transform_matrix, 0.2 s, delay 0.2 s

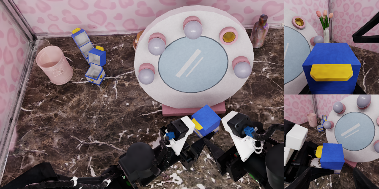R 243 -71 231, 72 59 -35, 65 -76 4, 72. L 276 -34 175, 64 -77 -3, -77 -64 0, 46. Camera 4 1 856, 47 15 -87, 7 -99 -13
right matrix: 0.242 0.645 0.725 0.243 0.254 -0.763 0.595 -0.071 0.936 0.040 -0.349 0.231; gripper: 0.072
left matrix: 0.020 -0.769 0.639 0.276 -0.022 -0.640 -0.768 -0.034 1.000 0.001 -0.030 0.175; gripper: 0.046

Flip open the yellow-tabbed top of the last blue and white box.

right matrix: 0.140 0.629 0.765 0.265 0.386 -0.746 0.543 -0.055 0.912 0.219 -0.347 0.221
left matrix: 0.020 -0.769 0.639 0.277 -0.022 -0.640 -0.768 -0.034 1.000 0.001 -0.030 0.175; gripper: 0.044
